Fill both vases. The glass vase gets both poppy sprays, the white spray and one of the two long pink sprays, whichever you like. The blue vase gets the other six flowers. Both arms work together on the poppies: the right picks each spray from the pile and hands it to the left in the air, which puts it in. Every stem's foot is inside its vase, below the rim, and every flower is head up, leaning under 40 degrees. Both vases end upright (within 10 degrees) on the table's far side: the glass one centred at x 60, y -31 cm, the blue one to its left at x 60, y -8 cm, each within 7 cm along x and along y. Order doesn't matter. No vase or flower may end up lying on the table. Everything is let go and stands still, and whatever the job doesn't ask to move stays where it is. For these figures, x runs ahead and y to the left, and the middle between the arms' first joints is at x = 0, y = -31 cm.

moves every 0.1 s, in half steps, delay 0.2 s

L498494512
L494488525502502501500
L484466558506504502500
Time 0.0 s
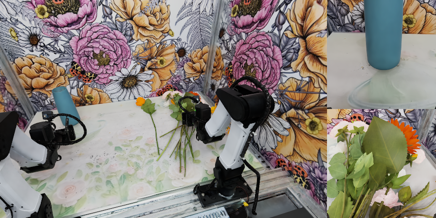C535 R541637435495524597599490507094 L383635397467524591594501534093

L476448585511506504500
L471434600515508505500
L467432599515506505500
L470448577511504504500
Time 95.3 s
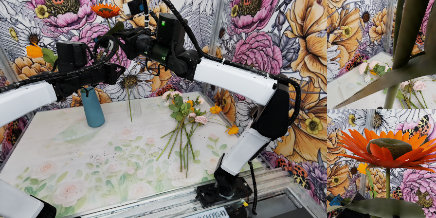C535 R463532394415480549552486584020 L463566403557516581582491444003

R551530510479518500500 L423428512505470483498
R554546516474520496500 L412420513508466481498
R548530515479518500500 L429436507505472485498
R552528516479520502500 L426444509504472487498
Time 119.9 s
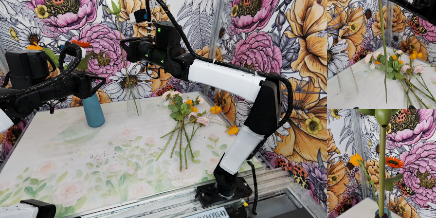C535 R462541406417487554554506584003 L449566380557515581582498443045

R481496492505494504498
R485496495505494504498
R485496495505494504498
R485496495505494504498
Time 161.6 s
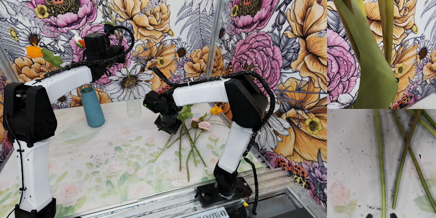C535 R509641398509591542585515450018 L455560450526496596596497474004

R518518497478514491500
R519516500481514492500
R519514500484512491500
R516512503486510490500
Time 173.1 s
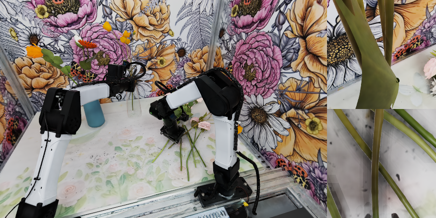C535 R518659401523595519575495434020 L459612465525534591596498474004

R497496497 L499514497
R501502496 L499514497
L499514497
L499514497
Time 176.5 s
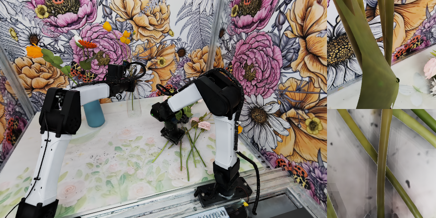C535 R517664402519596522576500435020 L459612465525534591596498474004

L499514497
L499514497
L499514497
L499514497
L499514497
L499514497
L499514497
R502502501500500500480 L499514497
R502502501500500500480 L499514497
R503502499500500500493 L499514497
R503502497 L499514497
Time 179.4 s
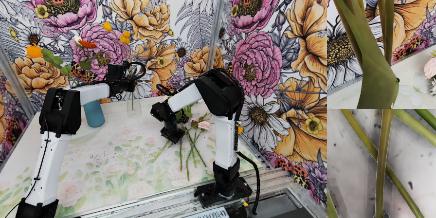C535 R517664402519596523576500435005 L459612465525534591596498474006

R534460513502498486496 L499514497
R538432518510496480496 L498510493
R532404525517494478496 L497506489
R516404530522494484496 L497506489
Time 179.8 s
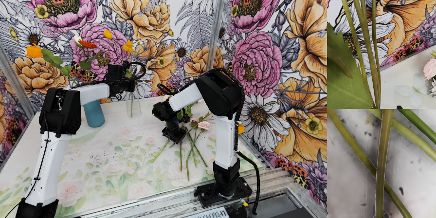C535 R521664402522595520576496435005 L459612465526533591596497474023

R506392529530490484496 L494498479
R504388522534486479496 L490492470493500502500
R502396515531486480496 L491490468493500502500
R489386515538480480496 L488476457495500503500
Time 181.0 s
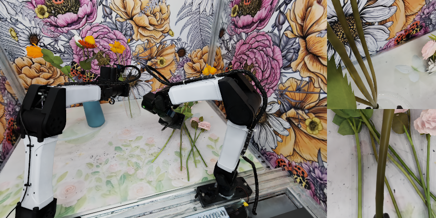C535 R518634404531577556589497455005 L453612451524540589597498475028

R448432513537470509496 L509388415519516493500
R450434512537472509496 L514372414523520493500
R462442514531480509496 L518368436528516492500
R472448515525488508496 L522362463532514491500
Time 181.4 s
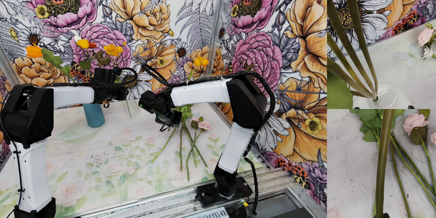C535 R512629405521571567594503467005 L451613440526544586596497473044

R485456514520496508496 L523354488537510488500
R490460512517498507496 L522348496541508490500
R491462508515498507496 L520348496541508490500
R491460508515500507496 L520348498541506490500
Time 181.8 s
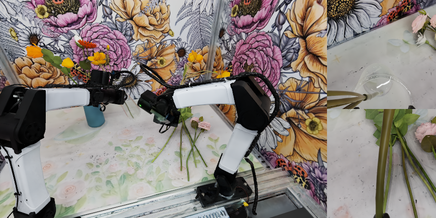C535 R509627406516568572596505474005 L451615434529549582595496469044

R492464506513500506496 L518352497541506490500
R480464504517492507496 L515350473539510489500
R480474504513490506496 L510376476533508489500
R470474503515484507496 L508402454526510491500
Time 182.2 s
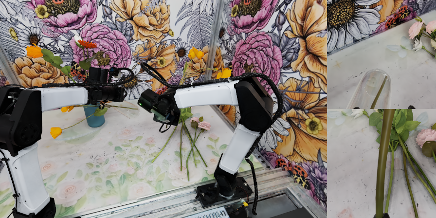C535 R508624406514564575597508475005 L451608433530544585595496468044

R468480501516478503496 L504442439514512494500
R463484497518474501496 L503468423508514496500
R471488497515478500496 L503478444505512497500
R466482500516478503496 L503472442505512497500
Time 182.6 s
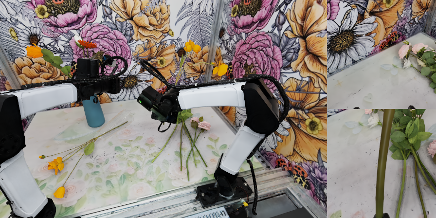C535 R504619406505558581598513484005 L451592426536531588593497463044

R462480501518476503496 L503474436504512499500
R456478499520472504496 L499478420501514498500
R465482500513478504496 L500484439501510498500
R462478501515476507496 L500478439503510499500
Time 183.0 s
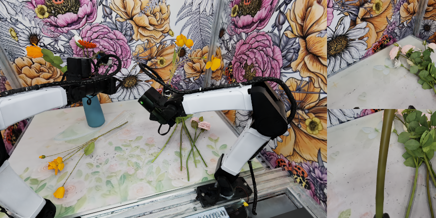C535 R500617406496551586599514497005 L452586416542527587590497457044

R456476499517474507496 L499486435501512498500
R451478495519468508496 L497490422498514499500
R458482495515474507496 L497492441498510499500
R451478495516472509496 L497484443501510498500
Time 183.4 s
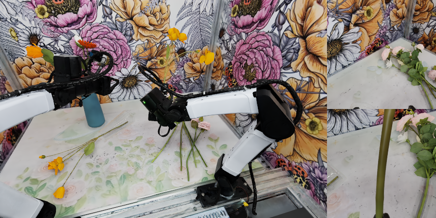C535 R496613406486543589599514508005 L451580405547524585588497452044

R445474494515468511496 L495486442501510498500
R440472490517462512496 L493488429498512499500
R448476492513468512496 L494492446498508499500
R440470490517464514496 L494484446501508498500
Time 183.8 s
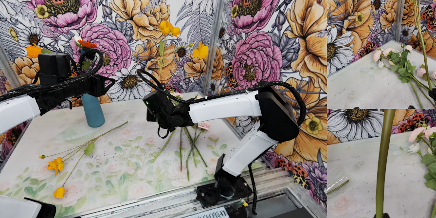C535 R492611406477535591597514519005 L451574394553521582585497447044

R431464487522458515496 L494486446501508498500
R437468487519460514496 L493496456498506499500
R432458483524456516496 L492492464502504501500
R426448483528450517496 L493494477502502501500
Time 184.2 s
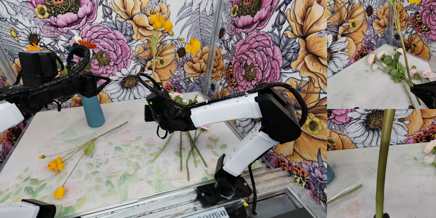C535 R487608405466527590594513532005 L450568384557517581582498443044

R420446480535444517496 L495506490
R417446479536440518496 L494510498
R417450479537440516496 L497512503
R419452477538440514496 L496512505
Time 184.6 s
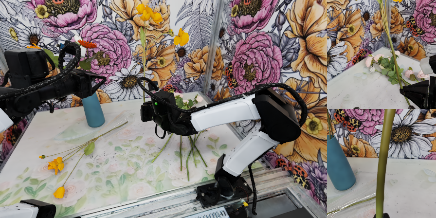C535 R479602403448514584586512550005 L449565380558514580581499441044

R436460478530450511496 L496512505
R443462476530452511496 L496512505
R446466477528454511496 L496510505
R448474478526456510496 L498510506
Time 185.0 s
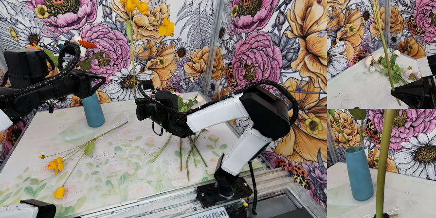C535 R471598402433501574574507567005 L449565380558515580581499441044

R456480478520462508496 L499506504
R463478478519466508496 L501504503
R466476481519468508496
R465478485519468508496
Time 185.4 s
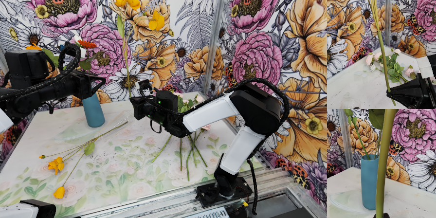C535 R465596402423493564564502577005 L449566380558516580581498442044

R466480487517470507496
R469480491513474506496
R473476494512478508496
R476472495510482509496
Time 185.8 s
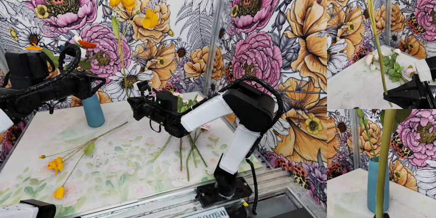C535 R463597401419491557558498582005 L449566380558516580581498442044

R479474494508484509496
R481476492508484509496
R484476491508486509496
R484478491506486508496
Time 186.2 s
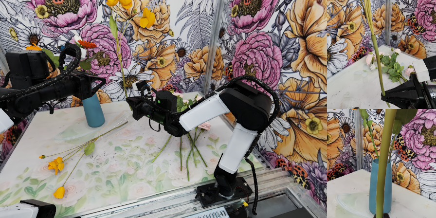C535 R461596402417490555556497583005 L449566380558516580581498442044

R485478493506486506496
R488482492505488506496
R492488493503490503496
R494496492501494503496
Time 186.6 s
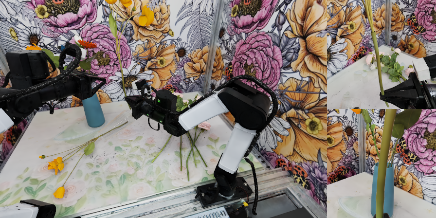C535 R460594402416487553553496584005 L449566380558516580581498442044

R495500496
hold
hold
hold
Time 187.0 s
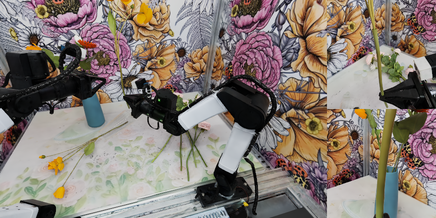C535 R459593400414485549550496586005 L449566380558516580581498442044

hold
L503496509499498496500
L507492519500498494500
L515486538497496491500
L526478550496498486500
L537468562496498484500
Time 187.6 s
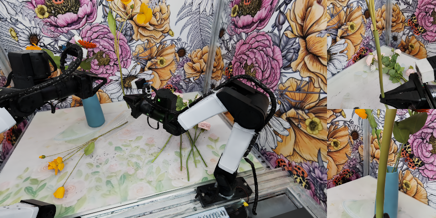C535 R459593400414485549550496586005 L449567382558516580581498442044

L539460564500498485500
L528462544504496489500
L524468537505496491500
L522472532505498491500
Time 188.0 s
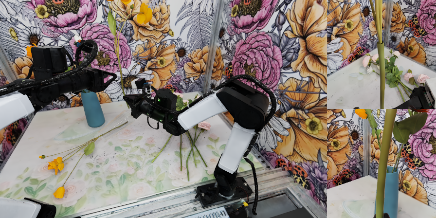C535 R459593400414485549550496586005 L456567392558518579581492442044

L525472535504498493500
L517476526504498495500
L515480519504498495500
L514478517504498495500
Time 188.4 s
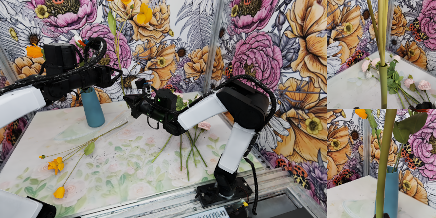C535 R459593400414485549550496586005 L460567398558517580581490443044

L514478517504500495500
L514480517
L512482514
L513482512
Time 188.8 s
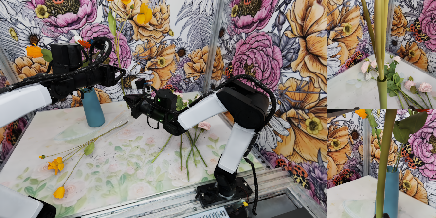C535 R459593401414485549550496586005 L462568401558517580581490443044

L515482513
L512482510501500496500
L508480507
L503478503
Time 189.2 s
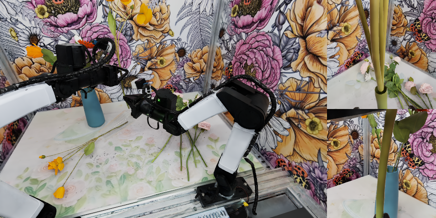C535 R459593401414485549550496586005 L463569403558517579581490443044

L502480501
L502484501
L502484501501500496460
L503488499501500498460
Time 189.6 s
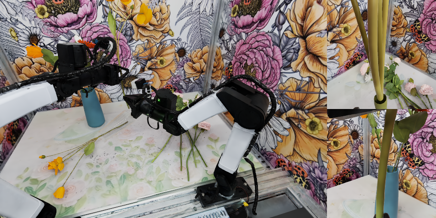C535 R459593401414485549550496586005 L464568404558516580581490442044

L503496499501500498477
hold
hold
hold
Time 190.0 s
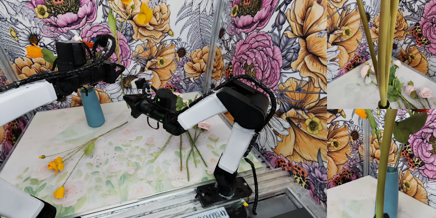C535 R459593401414485549550496586005 L464566404558515580582489443004

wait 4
R502502501501500498520
R502502501500500500520
R501502498500500500515
L495500503
L492500504
L495500503
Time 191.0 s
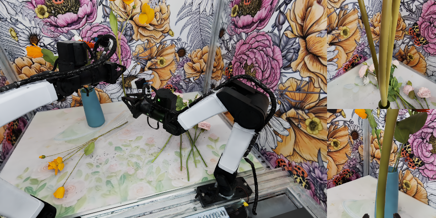C535 R459593401414485549550496586023 L465566403559515580581489442004

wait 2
R506502495
R511502493
R525502487499500497500
R538500478
R556498469 L493494517504496501497
R564504463497500497500 L488488532506492500497
R568522469492504493494 L482482559513484500497
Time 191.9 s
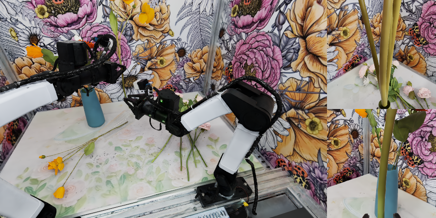C535 R463593398414485549550496586023 L465566403559515580581489442004

R568534477486508491494 L478470577518478497497
R554538489484510491500 L478460571520480498497
R548546500478514489500 L475454574520478496497
R546552506476518489500 L472450577522476496497
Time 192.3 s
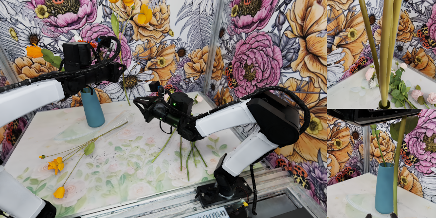C535 R473592393415486551552497586018 L464568412554513583584491447004

R550558509473520487500 L471450587522474496497
R539550508476518489500 L475462568518480497497
R539550510474518488500 L475468568515480498497
R540554512472522489500 L474468571517478499497
